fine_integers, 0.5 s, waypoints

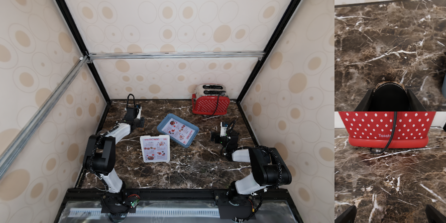R 379 -302 63, 88 0 -48, 0 -100 -1, 93. L 453 244 100, 68 -9 -72, -13 -99 0, 43. Camera -125 48 884, 64 1 -76, 0 -100 0
37902,-30224,6255,-26938,46,-16071,9340,45272,24410,9971,28638,-1899,11456,4308

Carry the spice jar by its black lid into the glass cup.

37904,-30223,6258,-26937,46,-16072,9340,33688,35621,22353,29606,2462,11968,0
